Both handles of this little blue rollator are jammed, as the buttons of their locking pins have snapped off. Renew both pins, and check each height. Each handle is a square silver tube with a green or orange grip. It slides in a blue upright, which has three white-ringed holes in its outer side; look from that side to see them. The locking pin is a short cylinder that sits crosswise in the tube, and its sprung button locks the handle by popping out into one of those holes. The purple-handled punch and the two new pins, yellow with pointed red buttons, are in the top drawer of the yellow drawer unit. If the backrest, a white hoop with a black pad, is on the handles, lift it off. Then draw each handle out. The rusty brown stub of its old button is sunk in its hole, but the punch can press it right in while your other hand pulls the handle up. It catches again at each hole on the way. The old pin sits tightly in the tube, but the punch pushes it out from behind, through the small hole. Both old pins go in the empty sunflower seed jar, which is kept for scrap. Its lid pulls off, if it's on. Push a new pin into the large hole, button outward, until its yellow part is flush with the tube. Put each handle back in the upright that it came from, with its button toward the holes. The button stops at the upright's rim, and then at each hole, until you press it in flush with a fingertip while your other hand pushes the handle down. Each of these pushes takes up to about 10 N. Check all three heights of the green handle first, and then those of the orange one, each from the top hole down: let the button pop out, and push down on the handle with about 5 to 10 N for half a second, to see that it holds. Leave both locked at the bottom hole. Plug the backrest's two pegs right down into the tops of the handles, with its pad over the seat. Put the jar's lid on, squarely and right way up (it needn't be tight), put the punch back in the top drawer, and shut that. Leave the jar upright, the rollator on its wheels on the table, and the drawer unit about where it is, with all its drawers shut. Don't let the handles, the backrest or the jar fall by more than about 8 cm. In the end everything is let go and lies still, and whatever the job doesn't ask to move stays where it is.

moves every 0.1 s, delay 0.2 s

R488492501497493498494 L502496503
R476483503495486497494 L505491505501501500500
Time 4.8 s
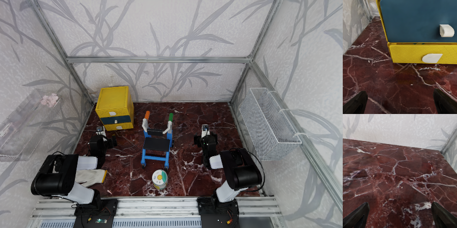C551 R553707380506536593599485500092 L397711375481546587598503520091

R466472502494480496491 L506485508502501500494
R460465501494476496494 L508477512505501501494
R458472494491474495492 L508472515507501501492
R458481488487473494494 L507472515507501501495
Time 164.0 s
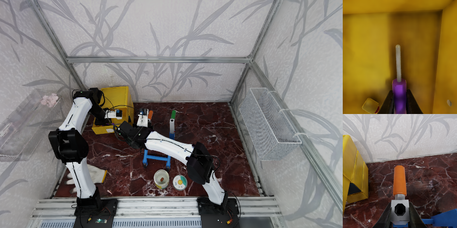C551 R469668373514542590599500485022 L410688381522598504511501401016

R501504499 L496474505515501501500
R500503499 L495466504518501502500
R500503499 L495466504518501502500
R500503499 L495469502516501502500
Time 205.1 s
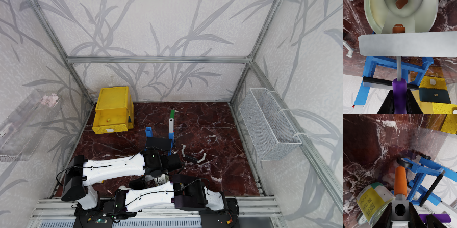C551 R466702307510565576475428565022 L484690326492586550404508472016

R500496503 L500502498
R500496503 L500502498
R499496503 L500501498
R499496503 L500501498
R499496502
R499496502
L499499501
R501508495495502501490 L496494508504498500490
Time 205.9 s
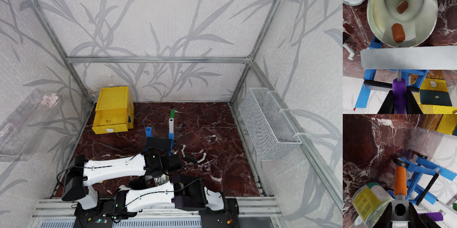C551 R466700309509561579473425561022 L485692325493588547404508472016

R501508495495502500490 L496493508504498500490
R501508495495502500490 L497494506503498500490
R501507495495502500490 L494488511503500501490
R500507495495502500490 L490482516502501502490
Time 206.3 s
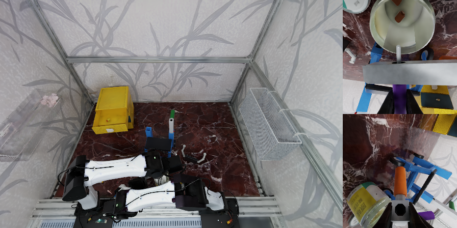C551 R466699309508560580473424559022 L485693324494588546404507473016

R500507496495502500490 L488476521502501502490
R501507496496502500490 L486470525503500502490
R502507495497501499490 L487466526504499500490
R501506496 L488465526505499499490
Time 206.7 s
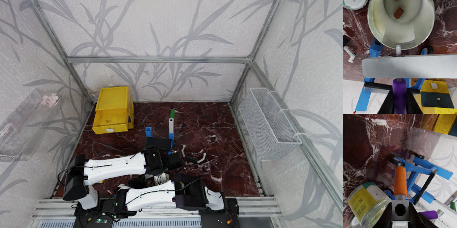C551 R466699309509561579474425561022 L484691326493589545404506473016

R500505497 L490471519504500499490
R499504498 L492478513504501499490
R498503500 L495483506503502499490
R497503501 L497484503503502499490
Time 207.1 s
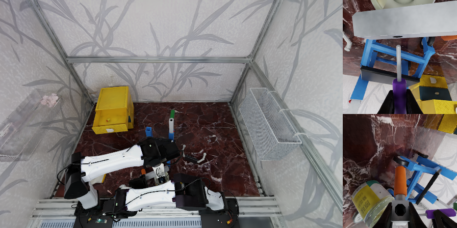C551 R467700308510563577473427563022 L482686332492588546405507470016

R498503501 L497484503503501499490
R498503501 L497484503503501498490
R498502502 L498485503503501498490
R498502501 L499489503
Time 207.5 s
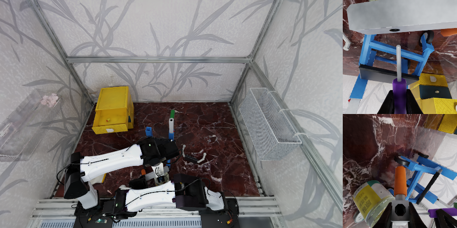C551 R467700308510563577473427563022 L481685333492588546404506471016

R498501501 L500495502
hold
L500503501
L500503500
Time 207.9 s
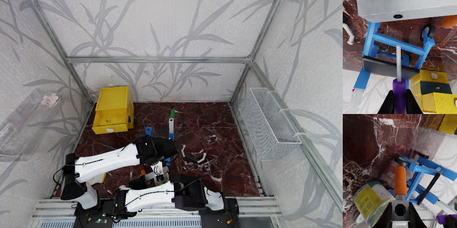C551 R466701308510563577473427563022 L481681333494587549404509472016

L501503500
L501503500
L501502500
L501502500
L501502500
L501502500
L501502500
L491498510497494498490
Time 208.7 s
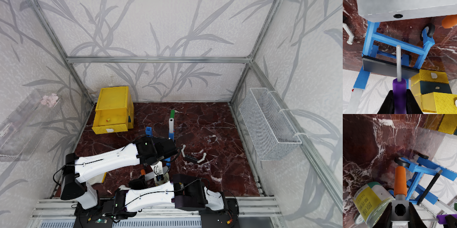C551 R466701308510563577474427563022 L481681334494587549404509472016

L481493520495488496490
L480491521495487495490
L479489520494486494490
L478489518493485492490
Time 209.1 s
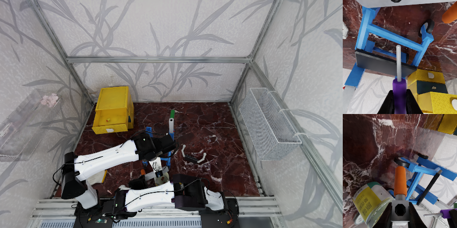C551 R466701308510563577474427563022 L477680339491588547407510465016

L482490513493488493490
L478490516493486492490
L477490516493485491490
L483493511494487492490
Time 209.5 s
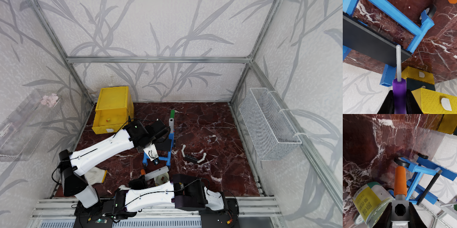C551 R466701308510563577474427563022 L469676347490590543414513450016

R499500500499500501490 L481493514494485492490
L480493515493484491490
L486496511494488492490
R496491505498503509490 L481495514494486491490
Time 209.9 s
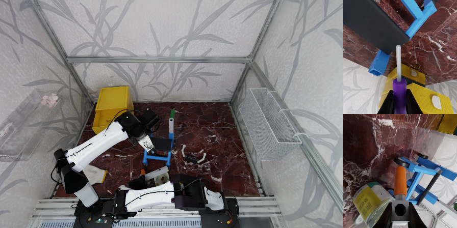C551 R466701308510563577474427563022 L461673353490592537424517437016

R493483510498506516490 L480495514494486490490
R493482510498505515490 L487495510495489491490
R494474512497507519490 L481494513496487490490
R494468513497507522490 L479494513495486489490
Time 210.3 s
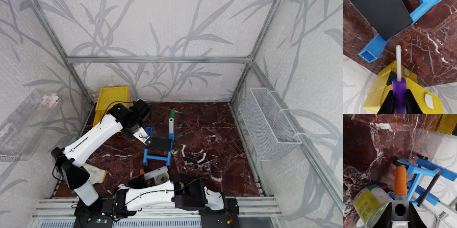C551 R465700310508564577480426564022 L451670361491594533439520424016

R494471510497506520490 L484494511496488490490
R494471510496507522490 L479493513497486490490
R494473510495508522490 L478493512497486489490
R495477508495507520490 L482494510497488489490
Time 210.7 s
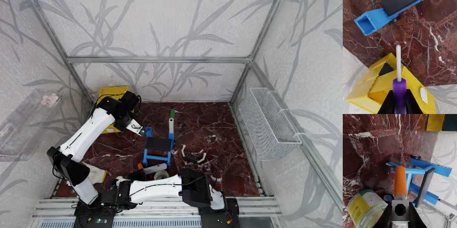C551 R463693314503565576493424565022 L444667366493595530451523416016

R495476509495507522490 L476493513497487489490
R493474509495507524490 L476494512497487488490
R494477508495507522490 L481495510497488489490
R494478509494507522490 L478498512497487488490
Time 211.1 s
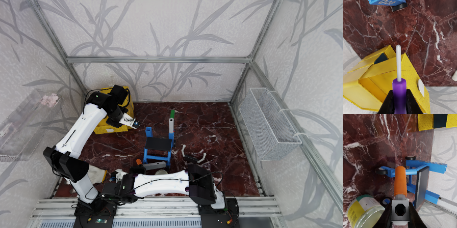C551 R463688318498566575509425566022 L434665370496596529466526410016

R494480509493508523490 L477500513497486487490
R494483506494506521490 L482501511497488488490
R493482507493507524490 L481505514497487487490
R492482507493507525490 L482509517496487485490
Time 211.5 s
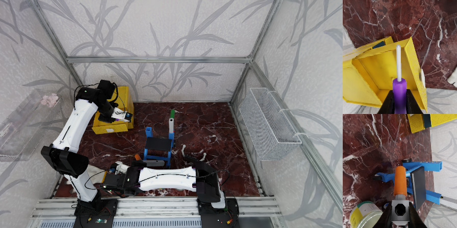C551 R462683321493567574525430567022 L423663375499596527483527405016

R493486505493506522490 L488509514497489487490
R492487505493506523490 L486514516495488487490
R490488505492507524490 L488517518495488486490
R491489504492506522490 L491515517496490486490
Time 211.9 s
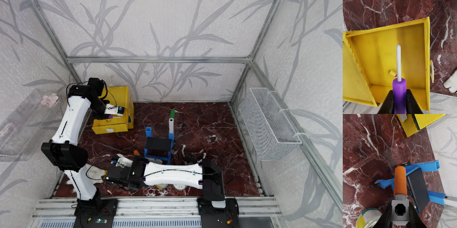C551 R461679325487568572540437567022 L413666380504597524500524403016

R489488505492506524490 L496526507492493489490
R489489505491506525490 L505533496490497492490
R489489503492505523490 L511531493490500493490
R487489505491506526490 L511534492489500493490
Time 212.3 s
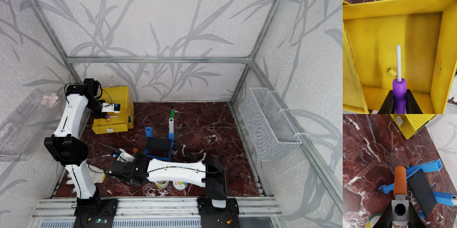C551 R460679327482570569553447567022 L408673384509598519512518402016

R485490505490507528490 L511533494489500494490
R485491506488508530490 L510531493490500494490
R483490507487508532490 L510529494490500494490
R482491507487508533490 L509519496494500495490
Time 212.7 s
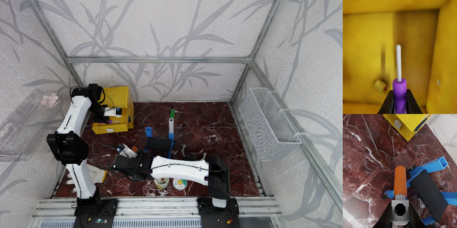C551 R459679330476571566565461565022 L408682381512599508512507401016

R482490507487508533490 L509510498496500495490
R481489507487508533490 L508506498498500496509
R481487507487508533490 L508505498498500496500
R483486508487508534490 L508505498498500496514
